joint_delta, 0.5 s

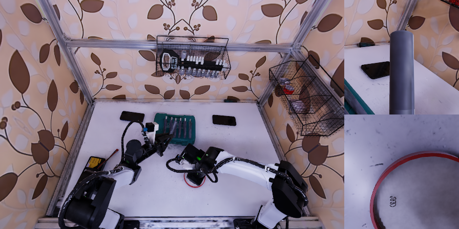R joints 53 98 68 -51 0 -3, 201 -38 69, 9 11 -99, 83 -56 1, 19. L joints -20 85 28 58 31 -24, 336 78 213, 60 -80 1, -74 -55 38, 13. Camera -107 92 909, 63 -3 -77, -2 -100 3

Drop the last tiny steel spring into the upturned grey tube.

R500502502499501501499 L514566503706528578488
